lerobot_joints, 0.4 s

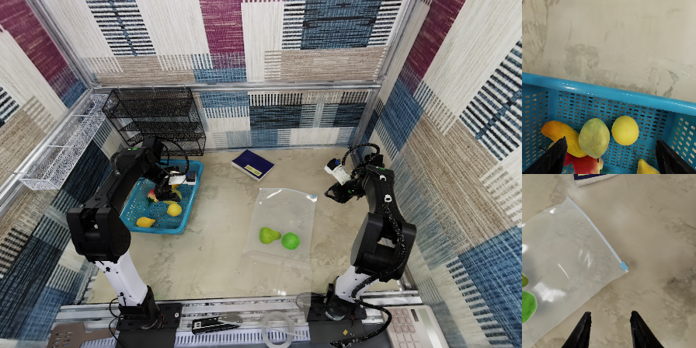R joints -21 94 76 -55 -35 -51, 363 -345 156, 42 44 -79, 60 -79 -13, 36. L joints -3 109 102 -72 15 86, 399 242 160, 14 -26 -96, -99 -2 -14, 81. Camera -110 -75 883, 62 -1 -79, -4 -100 -2
{"right_j1.pos": -21.0, "right_j2.pos": 94.0, "right_j3.pos": 76.2, "right_j4.pos": -55.3, "right_j5.pos": -35.0, "right_j6.pos": -51.1, "right_grip.pos": 39, "left_j1.pos": -2.6, "left_j2.pos": 109.2, "left_j3.pos": 102.1, "left_j4.pos": -72.4, "left_j5.pos": 14.5, "left_j6.pos": 86.1, "left_grip.pos": 88}

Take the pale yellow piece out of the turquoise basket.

{"right_j1.pos": -21.0, "right_j2.pos": 94.0, "right_j3.pos": 76.2, "right_j4.pos": -55.3, "right_j5.pos": -35.0, "right_j6.pos": -51.1, "right_grip.pos": 39, "left_j1.pos": 5.9, "left_j2.pos": 118.1, "left_j3.pos": 114.5, "left_j4.pos": -79.3, "left_j5.pos": 20.0, "left_j6.pos": 98.1, "left_grip.pos": 93}
